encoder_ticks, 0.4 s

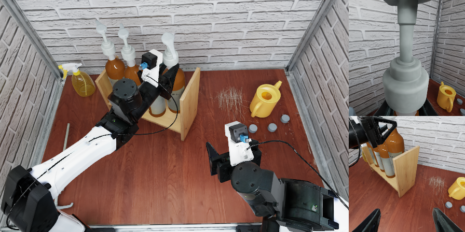R joints 71 47 61 -44 48 23, 198 -135 345, 89 29 -35, 31 -95 1, 70. L joints -36 93 73 26 0 0, 428 -4 390, 80 -59 10, -59 -81 0, 29. Camera -49 -22 892, 52 2 -86, -2 -100 -3
2854,2583,2740,1549,2593,2306,70,1643,3106,2877,2345,2054,2050,29

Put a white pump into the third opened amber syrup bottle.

2854,2583,2740,1549,2593,2306,71,1650,3143,2823,2444,2061,2052,0
